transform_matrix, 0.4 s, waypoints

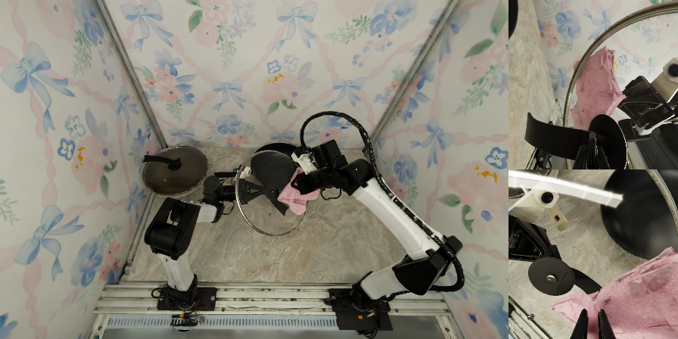R 313 -71 277, 39 47 -79, 50 -83 -25, 9. L 325 42 217, 6 -99 8, -11 8 99, 6. Camera -118 78 882, 63 -1 -77, 1 -100 1
right matrix: 0.768 0.504 0.394 0.313 0.300 -0.828 0.474 -0.071 0.565 -0.246 -0.787 0.277; gripper: 0.009
left matrix: 0.992 -0.114 0.058 0.325 0.067 0.075 -0.995 0.042 0.109 0.991 0.082 0.217; gripper: 0.006

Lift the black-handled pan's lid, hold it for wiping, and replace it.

right matrix: 0.760 0.513 0.398 0.320 0.300 -0.821 0.486 -0.060 0.576 -0.251 -0.778 0.268; gripper: 0.000
left matrix: 0.998 0.022 0.058 0.322 0.057 0.044 -0.997 0.043 -0.025 0.999 0.042 0.193; gripper: 0.000
